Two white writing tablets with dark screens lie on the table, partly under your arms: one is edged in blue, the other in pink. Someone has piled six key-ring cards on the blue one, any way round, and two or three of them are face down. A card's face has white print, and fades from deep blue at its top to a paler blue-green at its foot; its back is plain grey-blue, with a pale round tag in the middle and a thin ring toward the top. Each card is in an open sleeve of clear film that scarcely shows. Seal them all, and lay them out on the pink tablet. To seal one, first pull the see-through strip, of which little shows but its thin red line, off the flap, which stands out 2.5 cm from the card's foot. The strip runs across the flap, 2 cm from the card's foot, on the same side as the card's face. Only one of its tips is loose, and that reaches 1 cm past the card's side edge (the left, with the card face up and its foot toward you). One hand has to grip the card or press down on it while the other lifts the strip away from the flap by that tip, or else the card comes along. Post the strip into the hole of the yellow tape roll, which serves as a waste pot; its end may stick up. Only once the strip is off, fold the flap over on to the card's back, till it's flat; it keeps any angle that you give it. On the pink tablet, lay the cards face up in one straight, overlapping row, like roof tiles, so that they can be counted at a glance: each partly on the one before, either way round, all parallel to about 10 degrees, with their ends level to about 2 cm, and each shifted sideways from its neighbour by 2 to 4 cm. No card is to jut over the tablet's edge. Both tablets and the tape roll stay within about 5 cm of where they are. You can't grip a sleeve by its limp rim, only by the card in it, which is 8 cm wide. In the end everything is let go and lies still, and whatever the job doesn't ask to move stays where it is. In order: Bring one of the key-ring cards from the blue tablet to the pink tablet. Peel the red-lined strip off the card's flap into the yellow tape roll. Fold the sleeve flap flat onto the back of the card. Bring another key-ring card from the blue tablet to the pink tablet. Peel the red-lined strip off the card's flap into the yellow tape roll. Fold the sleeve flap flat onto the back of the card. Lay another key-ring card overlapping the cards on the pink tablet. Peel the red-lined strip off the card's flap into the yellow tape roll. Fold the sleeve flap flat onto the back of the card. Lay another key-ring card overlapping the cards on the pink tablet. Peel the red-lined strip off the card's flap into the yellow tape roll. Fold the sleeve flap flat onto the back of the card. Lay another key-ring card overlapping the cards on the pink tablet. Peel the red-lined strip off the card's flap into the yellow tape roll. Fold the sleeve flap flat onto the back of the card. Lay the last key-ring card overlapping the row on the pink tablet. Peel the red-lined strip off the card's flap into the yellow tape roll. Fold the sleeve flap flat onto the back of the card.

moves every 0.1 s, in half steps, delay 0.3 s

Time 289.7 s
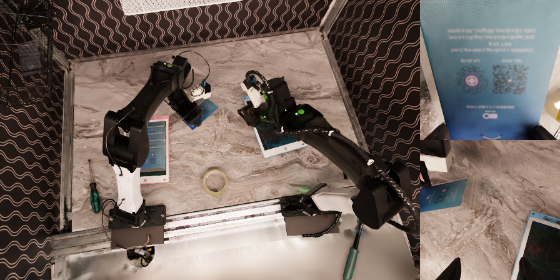C572 R521696343456577546580510559054 L476714340531592476559462429075

R474516500497502493494 L503506484490502500490
R474512500497502495494 L502508486490502500490
R474510498496502499494 L504508488492502501490
R476508498496504499494 L503506492494500499490
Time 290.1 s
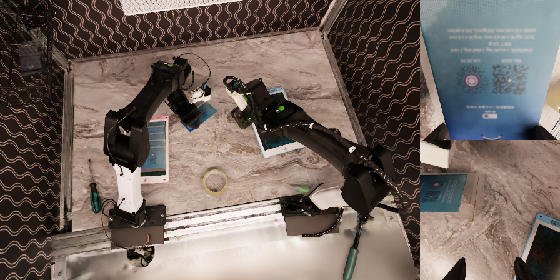C572 R515701343464582544577500563045 L475714338528592473558461428075

R474506498496504501494 L505500497
R472506499498504502494 L504496499
R474508498498504502494 L504496501
R480506497498504502494 L504496501
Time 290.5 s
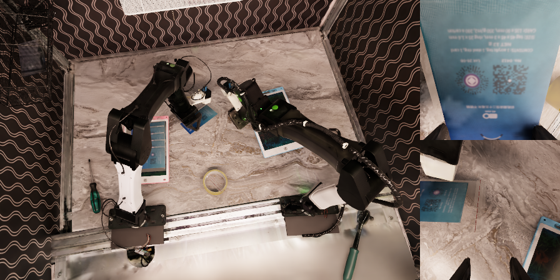C572 R512702343466583544577498564037 L475715336527591469557459429075

R484502497497504504495 L502496500
R488500500
R488500498
R488500498
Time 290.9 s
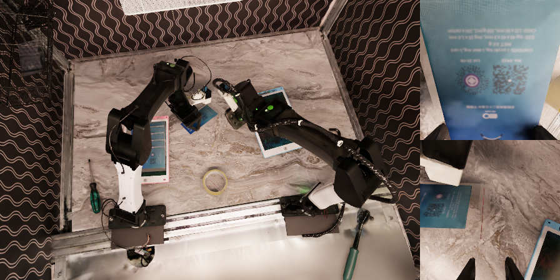C572 R510703343466583544577498563028 L475715336527591469557458429075

R488500498
R490500496
R494502497
hold
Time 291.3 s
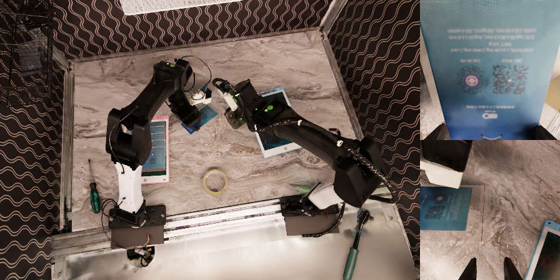C572 R509703344466583544578499563027 L475715336528591469557458429075

hold
hold
R491512505
R487522508498500498500
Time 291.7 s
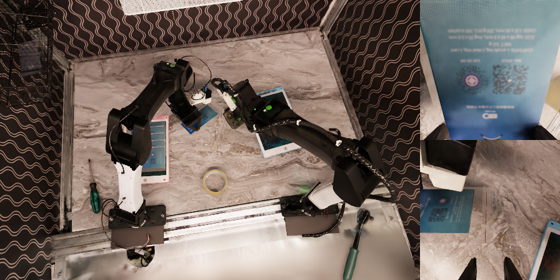C572 R509703343465583544579500562027 L475715336528591469557458429075

R482526511
R484522512
R488512512502502498500
R490506513
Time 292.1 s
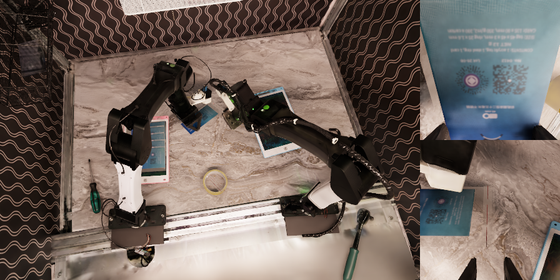C572 R507705344466584543578500562027 L475715336528591469557458429075

R492506513
R494510513
R494512511
R496510510
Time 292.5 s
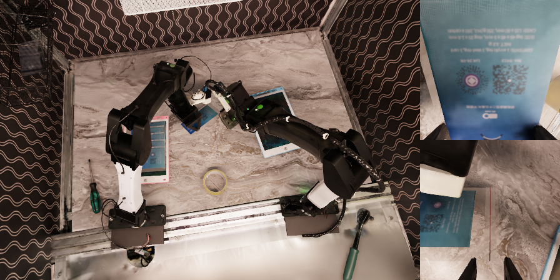C572 R505709345467584542579500562027 L475715336528591469557458429075

R499502508
R499498506
R501498504
R501498504
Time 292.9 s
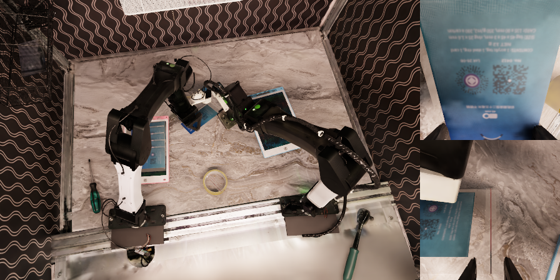C572 R504711346467584543579499562027 L475715336528591469557458429075

R501498504
hold
R502500502502500500495
R502500502502500500495
R502500500500500500490
R502502498500500500490
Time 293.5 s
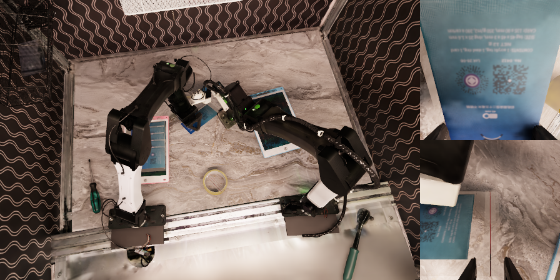C572 R504710346467584543579499561026 L475715336528591469557458429075

R502502498500500498491
R502502498500500500493
R502504498498500500495
R502504498
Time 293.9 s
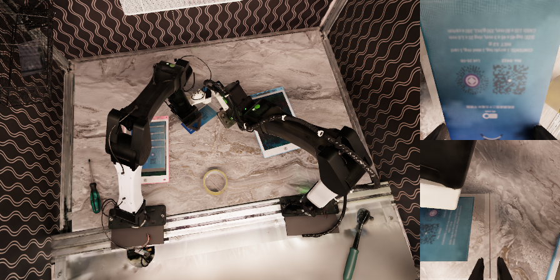C572 R504710347467583544579499561013 L475715336528591469557458429075

R502504498
R502504498
R502504498498500500505
R502504498
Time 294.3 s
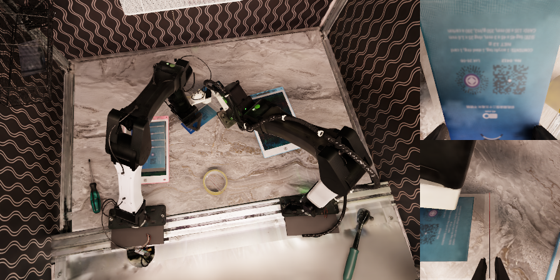C572 R504710347467583544579499561010 L475715336528591469557458429075

R503504496
R503502496
R503502496
R503502496
R503502496
R502502498
hold
hold
R501502496
R501502496
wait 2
R502492514501502506500
R501482531504504515500
R501476541502510527500
R504468551500516535500
R510466552496520538500
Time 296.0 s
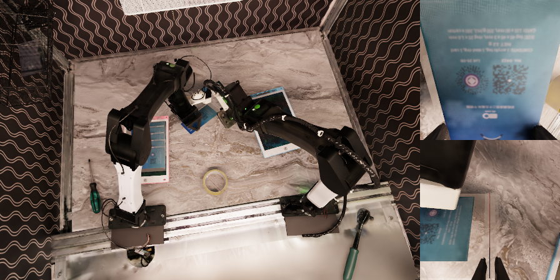C572 R504710347466583543579500561010 L475715336528591469557458429075

R514462553492522537500 L497500491
R522460550491522531500 L495500491496504501490
R526458549494522527500 L491500490495504505490
R531426531504512511500 L487500490497506506490
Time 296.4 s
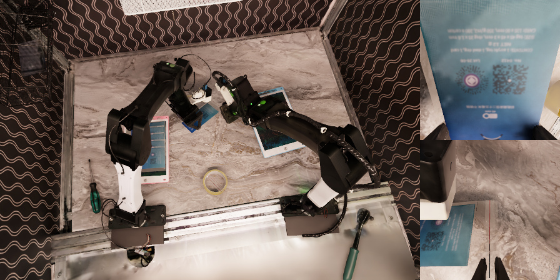C572 R504709350456580541581515557010 L476715338530591471558459430075

R537396512517504497500 L488502488495506505490
R531394483522500489500 L486502488495504505490
R522396463526498488500 L484504489495502507490
R511422445521498485500 L492504501
